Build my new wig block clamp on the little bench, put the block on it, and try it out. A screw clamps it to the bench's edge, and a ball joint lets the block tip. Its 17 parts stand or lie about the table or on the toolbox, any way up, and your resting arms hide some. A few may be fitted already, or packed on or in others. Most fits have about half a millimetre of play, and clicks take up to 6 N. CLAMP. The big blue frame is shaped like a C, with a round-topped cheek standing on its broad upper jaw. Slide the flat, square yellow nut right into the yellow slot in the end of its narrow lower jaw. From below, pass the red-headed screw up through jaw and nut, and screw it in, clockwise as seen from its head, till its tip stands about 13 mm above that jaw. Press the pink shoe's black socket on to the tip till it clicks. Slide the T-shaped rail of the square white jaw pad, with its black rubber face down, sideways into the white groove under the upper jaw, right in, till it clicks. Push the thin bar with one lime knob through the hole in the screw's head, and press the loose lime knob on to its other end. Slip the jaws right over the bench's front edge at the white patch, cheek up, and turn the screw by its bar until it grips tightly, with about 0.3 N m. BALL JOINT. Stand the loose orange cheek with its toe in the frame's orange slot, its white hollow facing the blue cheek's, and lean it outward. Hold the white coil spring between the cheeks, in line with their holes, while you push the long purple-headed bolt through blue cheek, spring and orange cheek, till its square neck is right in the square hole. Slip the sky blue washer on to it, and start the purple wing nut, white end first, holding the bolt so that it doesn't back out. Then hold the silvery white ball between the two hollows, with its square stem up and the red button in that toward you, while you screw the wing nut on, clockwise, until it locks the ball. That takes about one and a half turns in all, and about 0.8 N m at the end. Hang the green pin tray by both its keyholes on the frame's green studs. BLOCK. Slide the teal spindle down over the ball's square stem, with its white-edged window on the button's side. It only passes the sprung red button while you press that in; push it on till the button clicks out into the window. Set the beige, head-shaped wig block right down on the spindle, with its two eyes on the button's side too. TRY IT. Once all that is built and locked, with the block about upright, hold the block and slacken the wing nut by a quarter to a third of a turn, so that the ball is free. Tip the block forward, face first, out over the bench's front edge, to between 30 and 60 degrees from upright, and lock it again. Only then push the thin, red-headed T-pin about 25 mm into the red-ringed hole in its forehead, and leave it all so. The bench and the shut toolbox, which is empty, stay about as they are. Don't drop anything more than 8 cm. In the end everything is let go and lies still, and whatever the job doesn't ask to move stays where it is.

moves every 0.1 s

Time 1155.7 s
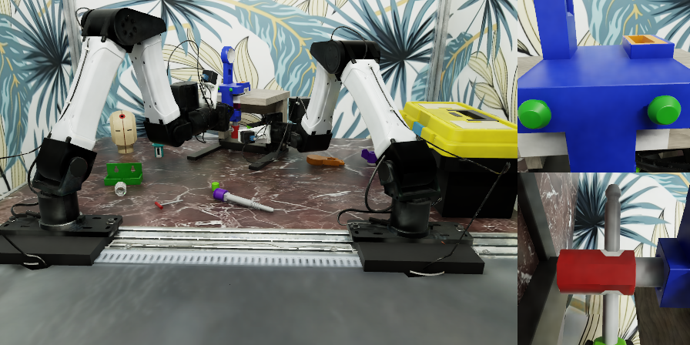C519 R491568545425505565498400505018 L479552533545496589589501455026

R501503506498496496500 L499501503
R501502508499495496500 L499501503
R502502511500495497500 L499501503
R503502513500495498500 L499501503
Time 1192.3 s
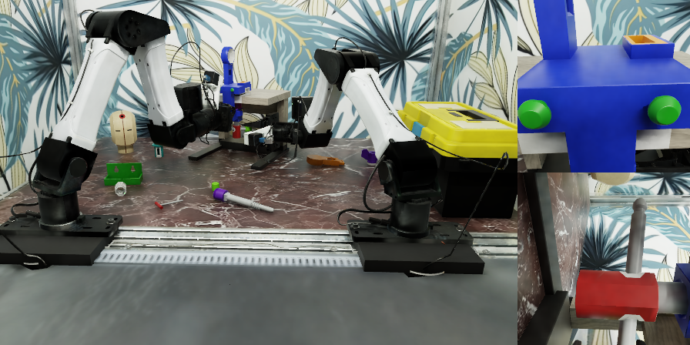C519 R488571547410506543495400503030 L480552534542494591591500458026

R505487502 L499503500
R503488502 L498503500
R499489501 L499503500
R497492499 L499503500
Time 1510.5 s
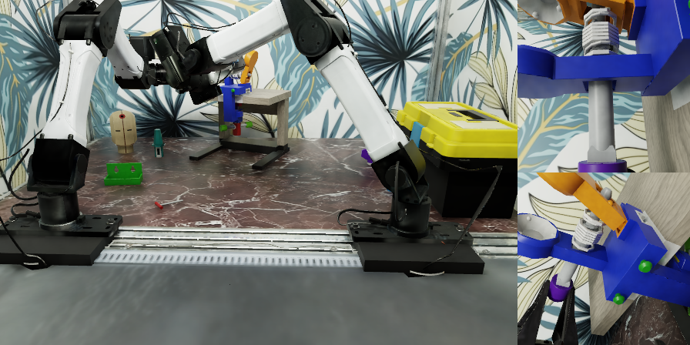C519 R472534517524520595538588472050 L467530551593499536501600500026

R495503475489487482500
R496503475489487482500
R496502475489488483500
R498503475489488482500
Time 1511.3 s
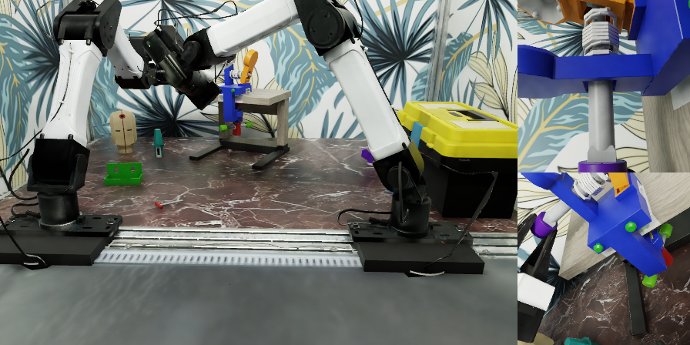C519 R468537506513530594567567469050 L467530551593499536501600500026

R502504473490488483500
R502504473490488483500
R504506473490487482500
R505507472490487482500
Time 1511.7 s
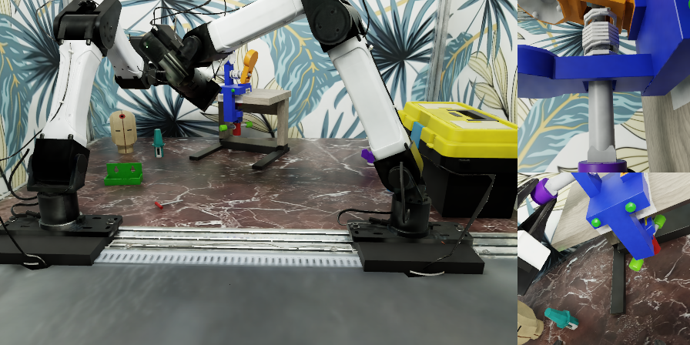C519 R468539499508537593581552473050 L467530551593500536501600500026

R506506472490487482500
R506505472490487483500
R507506472491487483500
R509506472491488482500
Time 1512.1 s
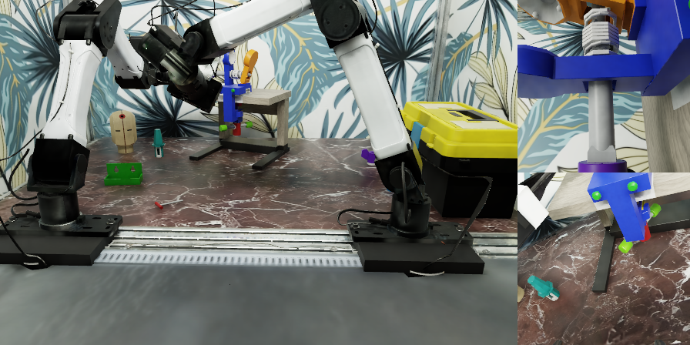C519 R468541493503543590591536479050 L467530551593500536501600500026

R509507472491488482500
R510507472491487482500
R512507472491487482500
R513506472491487483500
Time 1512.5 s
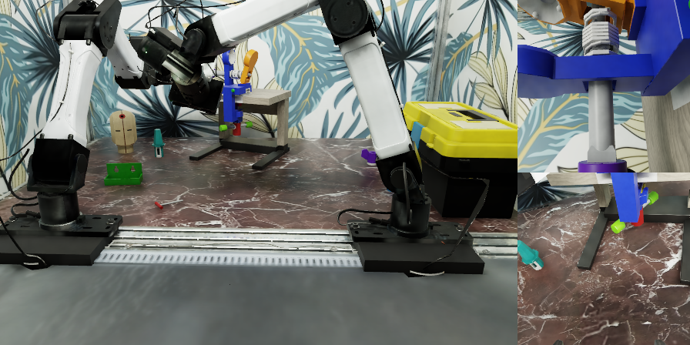C519 R469543486501549587597520488050 L467530551593500536501600500026

R512505472491487483500
R513506471491487483500
R520508483491489482500
R527510495491491480500
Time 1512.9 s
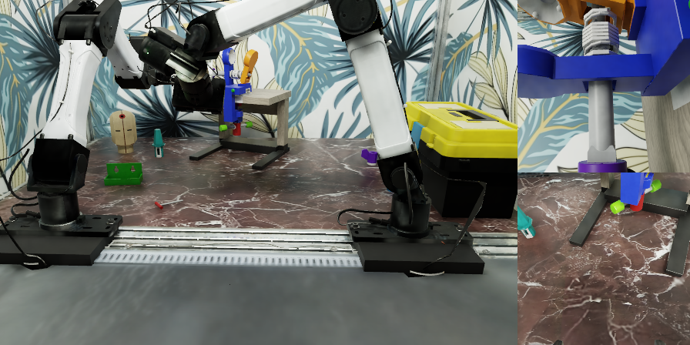C519 R470544481499554584600507497050 L467530551593500536501600500026

R535511507491493478500
R541512514490494477500
R546514517489494476500
R546514516488493476500
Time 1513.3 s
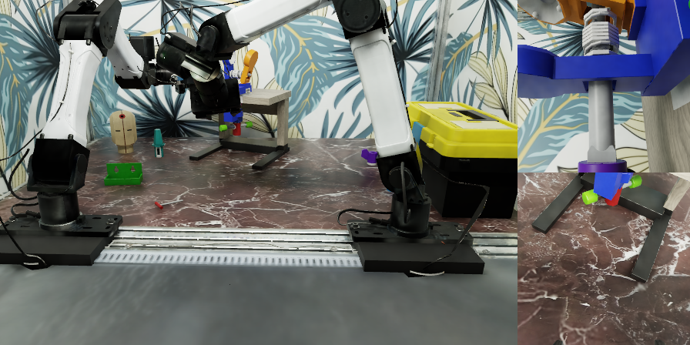C519 R481549487508561579599483503050 L467530551593500536501600500026

R545513513487492476500
R545513511487491476500
R546514509485491477500
R547514507484491477500
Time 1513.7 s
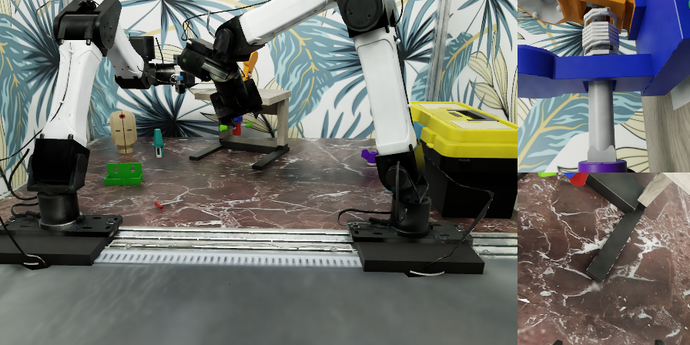C519 R494553494518566573592462511050 L467530551593500536501600500026

R548513505483490479500
R548513503483490479500
R549513500482489480500
R547513499481489481500
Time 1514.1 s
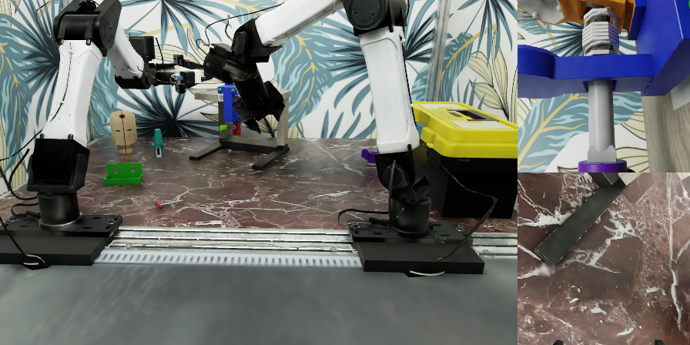C519 R508557498527572564582447524050 L467530551593500536501600500026

R548514496480489482500
R548514494479489483500
R548514491478488484500
R548513489477487486500
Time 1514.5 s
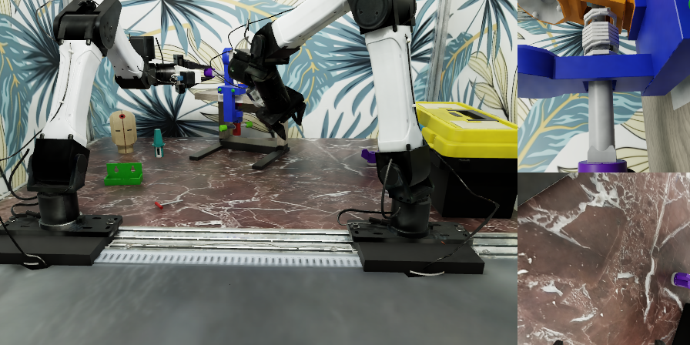C519 R522561500535577553569441541050 L467530551593500536501600500026

R547513486476487487500
R547513484476487488500
R546514481475486489500
R545515478474486490500
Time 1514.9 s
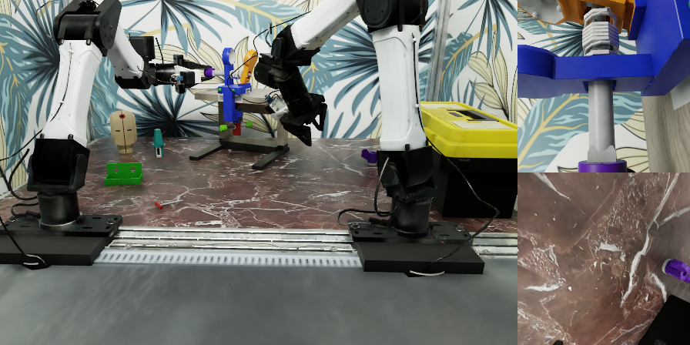C519 R537565500540582540558443559050 L467530551593500536501600500026

R544514476473485492500
R543513474473485494500
R542513470473484496500
R541512467472484497500
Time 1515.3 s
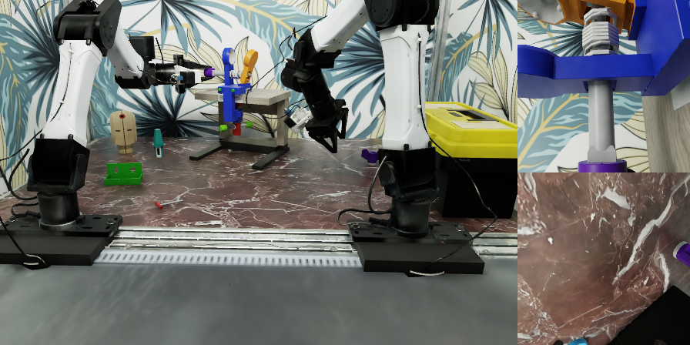C519 R551569497543587526546454576050 L467530551593500536501600500026

R538512464472484499500
R536512463472483501500
R523509468478487502500
R519508468479487503500
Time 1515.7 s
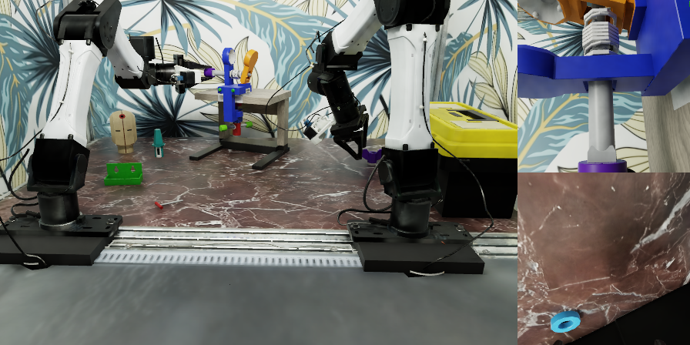C519 R562572491542590513536471588050 L467530551593500536501600500026

R516507469481488504500
R517507467481489504500
R514505470485493504500
R509504472486493504500
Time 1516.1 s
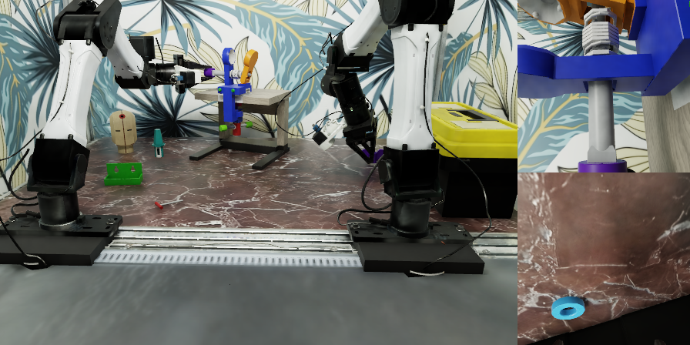C519 R567574487539592506528482594050 L467530551593500536501600500026

R507504472487494504500
R507504472487494504500
R507503472488495504500
R506502473488496504500
